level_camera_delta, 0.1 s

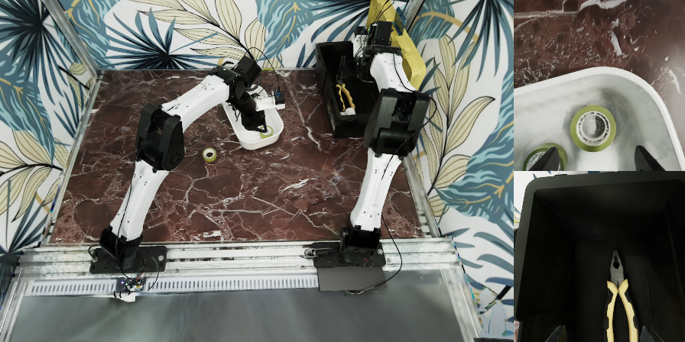R 319 697 768, -10 75 65, 99 6 9, 52. L 28 767 595, 50 86 6, 11 0 -99, 57. Camera 842, 1 88 47, 100 -1 0

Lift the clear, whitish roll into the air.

R491477492507502510499 L480475498499490502499
